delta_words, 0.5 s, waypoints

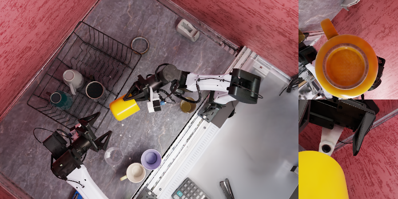R -81 1057 162, -85 -11 -52, -18 -86 47, 9. L -168 1060 67, 62 38 69, -36 -64 68, 94. Camera 1352, 0 99 15, 100 0 0

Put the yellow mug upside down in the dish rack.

R close 9 L right 35 down 18 away 32 tipaway 0 open 1
